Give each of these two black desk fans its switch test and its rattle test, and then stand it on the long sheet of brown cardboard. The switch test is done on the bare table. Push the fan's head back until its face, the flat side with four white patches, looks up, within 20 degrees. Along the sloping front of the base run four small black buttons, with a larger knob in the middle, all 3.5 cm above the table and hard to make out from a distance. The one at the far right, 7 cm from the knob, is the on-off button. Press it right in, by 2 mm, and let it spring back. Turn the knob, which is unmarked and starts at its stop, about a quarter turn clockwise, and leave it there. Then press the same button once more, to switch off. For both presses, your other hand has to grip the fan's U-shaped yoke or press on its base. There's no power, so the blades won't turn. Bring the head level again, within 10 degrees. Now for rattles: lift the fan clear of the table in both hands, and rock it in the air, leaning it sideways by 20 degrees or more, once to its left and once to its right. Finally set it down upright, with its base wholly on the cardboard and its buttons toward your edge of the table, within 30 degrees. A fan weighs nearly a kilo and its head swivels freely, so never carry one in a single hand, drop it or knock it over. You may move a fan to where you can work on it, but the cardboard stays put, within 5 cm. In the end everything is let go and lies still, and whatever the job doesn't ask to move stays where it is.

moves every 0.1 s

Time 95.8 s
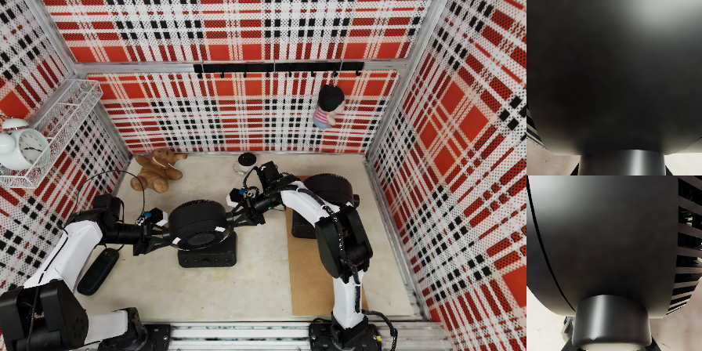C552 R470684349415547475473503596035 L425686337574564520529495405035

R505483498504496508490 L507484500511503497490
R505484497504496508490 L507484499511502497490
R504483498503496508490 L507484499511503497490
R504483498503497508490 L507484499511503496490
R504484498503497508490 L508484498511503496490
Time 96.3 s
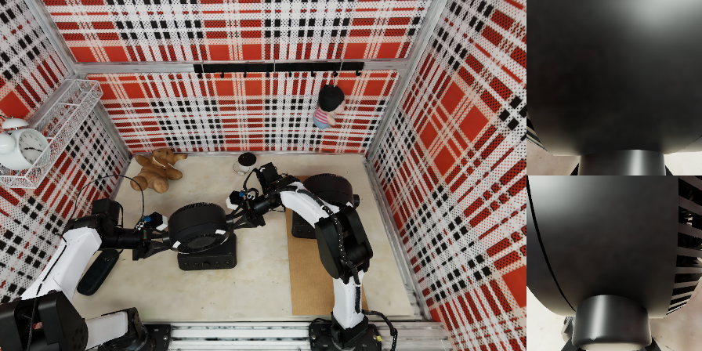C552 R470685347416547473470502595035 L425686334573565521531496405035

R505484499502497508490 L508484500511503496490
R505483501502498508490 L508483503511503496490
R505482502502499508490 L507483505510504496490
R505482503502499508490 L507483507510504496490
R505482503502499508490 L507483507510504496490
R505482503502499508490 L507483507510504496490
R504483503502499508490 L507483507510504496490
R504483503502499508490 L507483507510504496490
R504483503502499508490 L507483507510504496490
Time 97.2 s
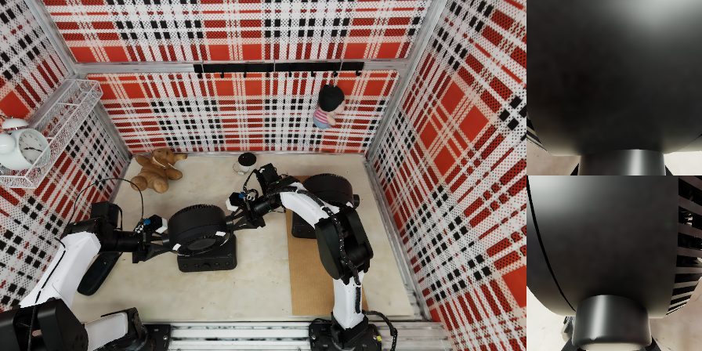C552 R470685347416547472469501595035 L425686333573564523532497405035

R504483503501499508490 L506484507510504496490
R504485502501499507490 L505486507508503497490
R502487502500499507490 L504489506507502497490
R502489501499499506490 L503491505506502498490
R501489501499499506490 L502492505505502499490
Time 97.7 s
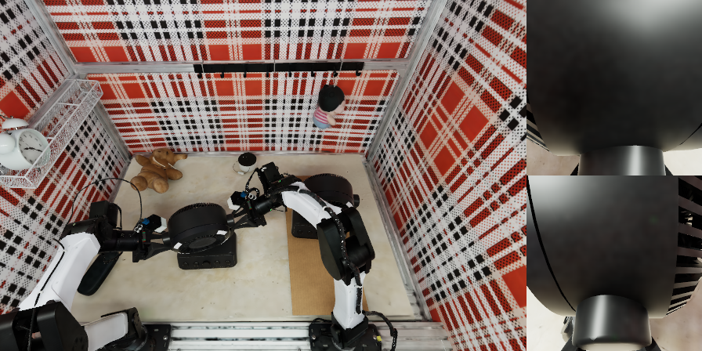C552 R471683347415546473469498595035 L426684333575562524530500405035

R501489500498499505490 L502492505505501499490
R501490500498499505490 L502493505505501499490
R500490504499496502490 L503493503503498499490
R500490508500493499490 L504495501500494499490
R498492512500489498490 L505497499500490499490
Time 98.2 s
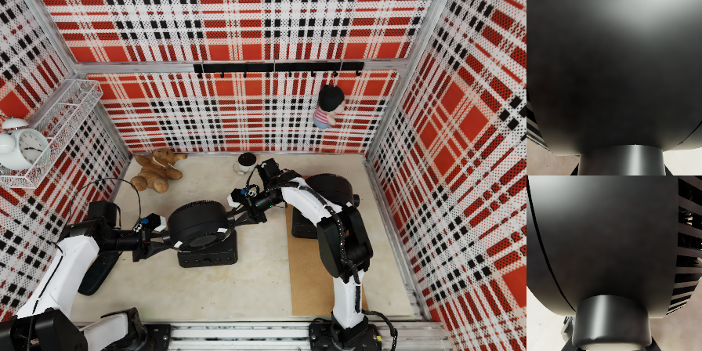C552 R471680349416547472466495594035 L427681334575560528533503406035

R497499513498487499490 L506503496499487499490
R498506507496488498490 L507509494496489499490
R500509503494490498490 L507510494495491499490
R500512500494495498490 L504513496495495499490
R498515499495497498490 L501517497496497499490
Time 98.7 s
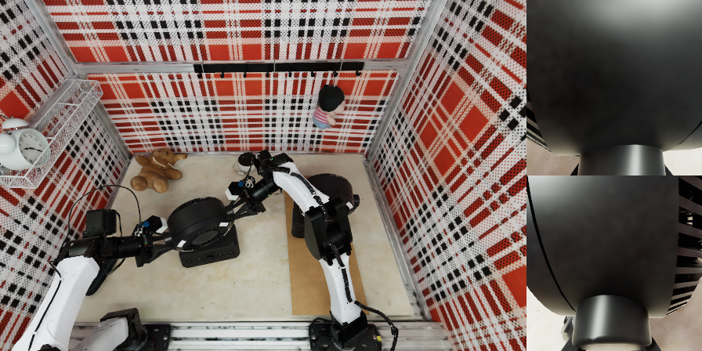C552 R470679353421549462455496589035 L428681332572559537544503410035

R497517499496498498490 L499520497496499499490
R496519500496499499490 L497522498496499499490
R495518500496499499490 L497521497496499500490
R496518501496499500490 L498520497496500501490
R497518502496499501490 L499519498496500502490
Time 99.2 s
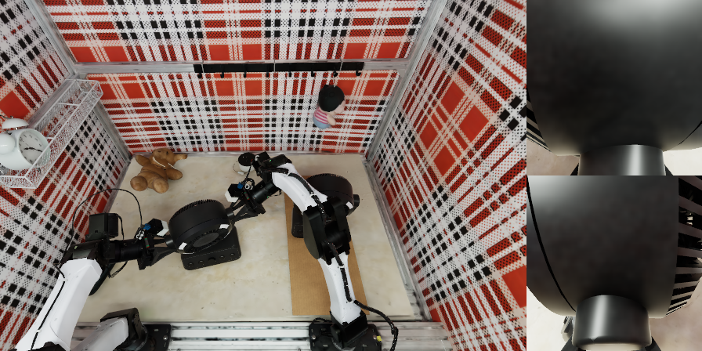C552 R471682352423550461454498589035 L428685332573558537545501411035

R497518502496499502490 L499518499496500502490
R498519502495499502490 L500517499496500503490
R499520503495499503490 L500516500496500504490
R499517503496499503490 L500515500497500504490
R500515502496499503490 L500514500497500503490
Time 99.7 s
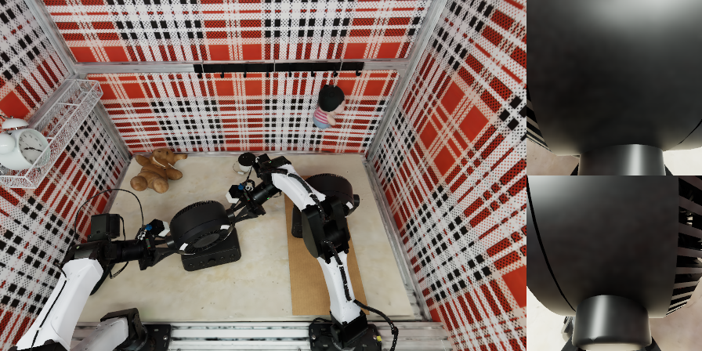C552 R471684353422549460454498589035 L429686332572558536545500411035

R499514502497500502490 L499514500497500503490
R499514502497500502490 L499514500497500503490
R498514502496500502490 L499514500497500503490
R498513501496500501490 L499514499496499503490
R498512501496500500490 L498514499496499503490
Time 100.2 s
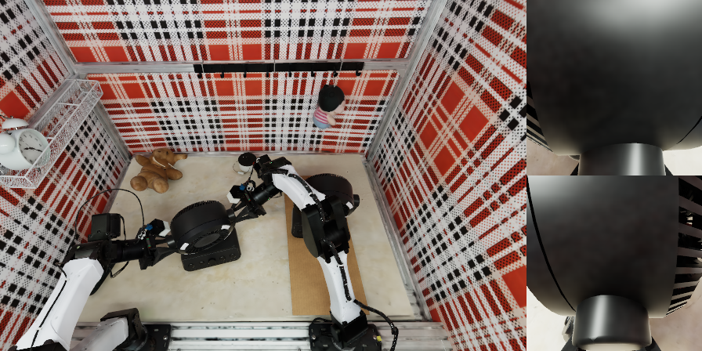C552 R471685353421547460454497589035 L429686332572558537545501411035

R498511500496500500490 L498514498496499503490
R498510500497500499490 L498514498496499503490
R499510499497500499490 L498514498496499503490
R499509499497500498490 L498514498496499503490
R499509499498500498490 L498514498496500503490
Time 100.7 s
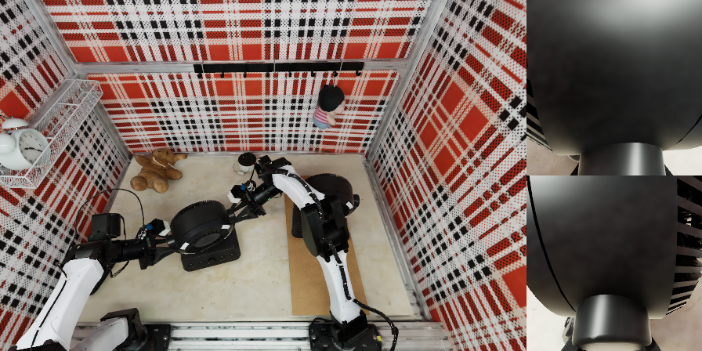C552 R471685353420545460454497588035 L429686332572558537545501411035

R499509499498500498490 L498514498496500503490
R499509499498500497490 L498514498496500503490
R499509499498500497490 L498514498496500503490
R499504502500500498514 L496508500494499505514
R500499505501500498505 L493502502492499507505
R502499500500499498537 L493502502492499507518
R504496488496497496529 L492506504494498506510
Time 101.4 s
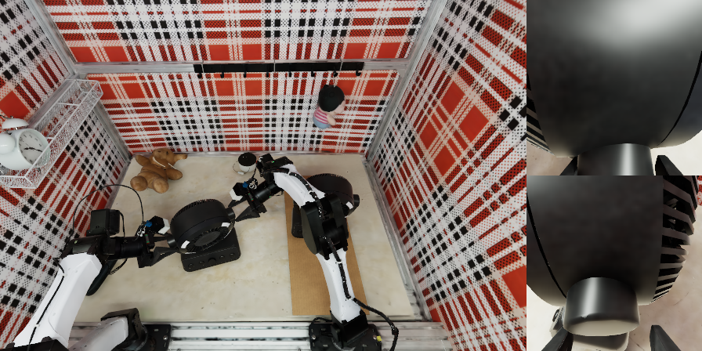C552 R471686358419545463455494589063 L429684332573560533543498410049

R510491489496497496517 L492512504496498506507
R516486496497498496500 L492513504496497506500
R517484501499501493500 L492513505496497505500
R517484501500504490500 L492513506496496505500
R511481491503509484500 L492511506497496505500
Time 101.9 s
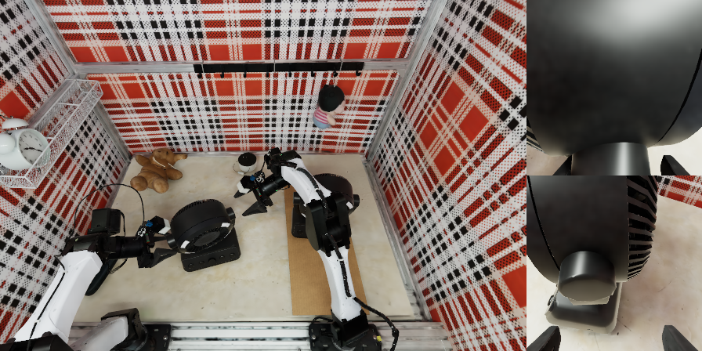C552 R477684363418547468459492591071 L429685331572562531542496410053

R506472485507515479500 L493508505498497505500
R498458471513524478484 L494506504499497504500
R491448465519531480484 L496504503499498503500
R485452459520538486473 L498502502
R482458466521543492481
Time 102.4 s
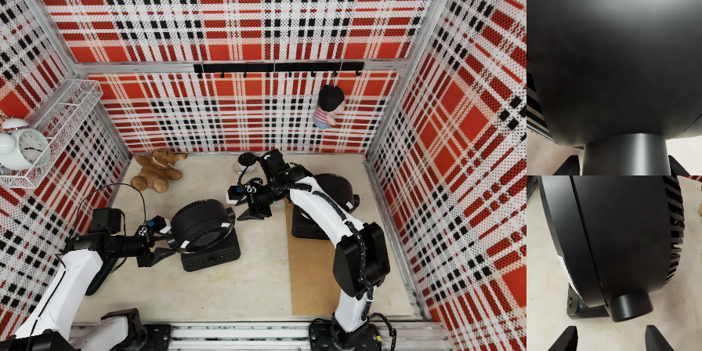C552 R476670348424565498482482597043 L427687333569565532545497411053

R482468473519548501469
R483471479519550509478
R483479476517547516478
R482482473517543521489
R482488474514535521500
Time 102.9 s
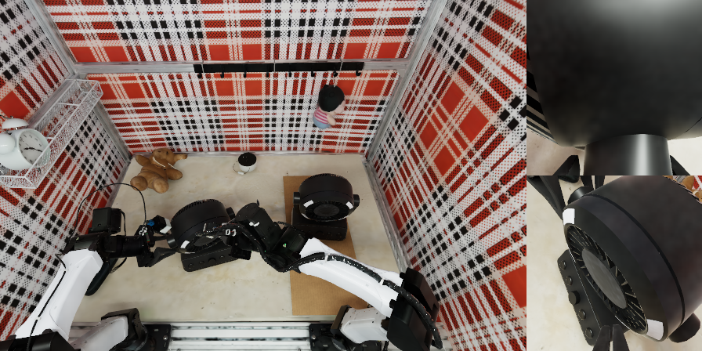C552 R466670327428558539521465591004 L427687333568565532545497411053

R483492477512529520500
R487492492510524516500
R489493501508520512500
R495490508506516509500
R500489506505512506500
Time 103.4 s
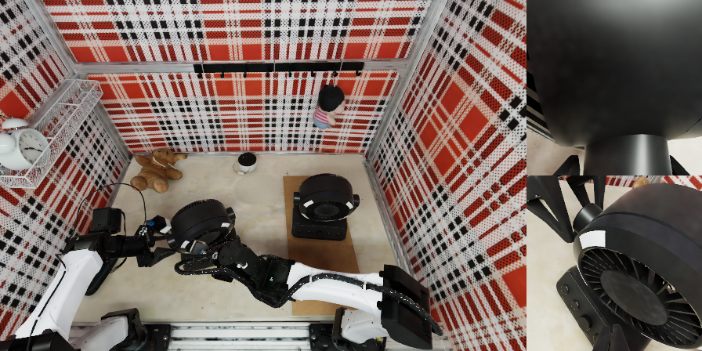C552 R459674323431547555541463583004 L427687333568565532545497411053

R504487502504508505500
R504487500504506504500
R504489499503505503500
R504491498503504502500
R504492498502504502500
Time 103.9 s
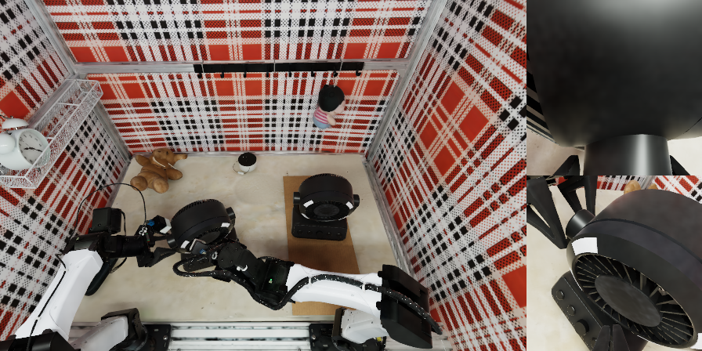C552 R459673323432544558544462581004 L427687333568565532545497411053

R505492500502503502500
R504493501502503501500
R502495502
hold
hold
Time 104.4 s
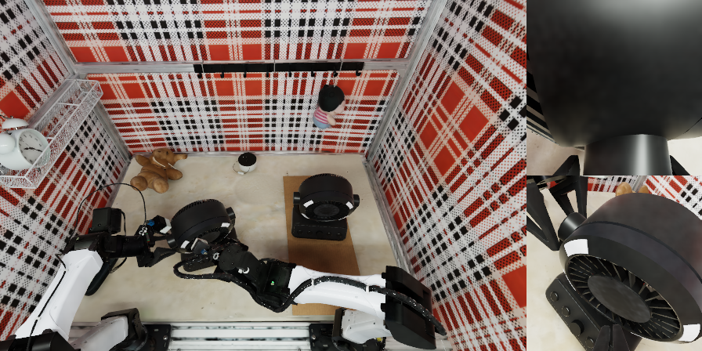C552 R460671323433542561548461579004 L427687333568565532545497411053

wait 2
R494499507500498500500
R488498514501496501500
R487502519499496498500
R487504522498497496500
R487495520497497494500
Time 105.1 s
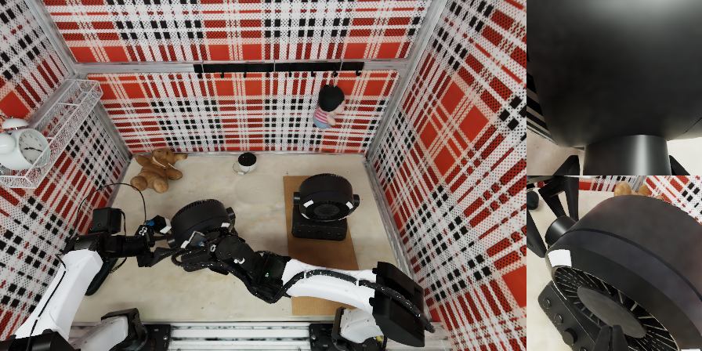C552 R457671329433543561547462579004 L427687333569565532545497411053

R488489518495496493500
R487486521494496491500
R486487524493496490500
R483493529492497490500
R482500532492497489500
